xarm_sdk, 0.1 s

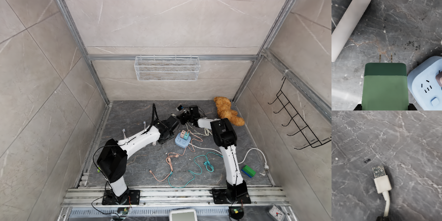R 557 -45 13, 54 65 -54, 77 -64 0, 2. L 308 60 123, 38 -6 -92, 42 -88 23, 40. Camera -121 67 886, 65 -1 -76, -1 -100 1
right.set_servo_cartesian([556.7, -45.1, 12.8, -179.7, -57.5, 50.2])
right.set_gripper_position(21)
left.set_servo_cartesian([307.9, 59.6, 123.3, 166.0, -17.8, 29.9])
left.set_gripper_position(360)

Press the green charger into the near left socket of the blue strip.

right.set_servo_cartesian([557.8, -47.8, 25.3, -179.8, -59.0, 47.9])
right.set_gripper_position(0)
left.set_servo_cartesian([297.9, 49.5, 120.9, 168.8, 4.4, 36.6])
left.set_gripper_position(0)
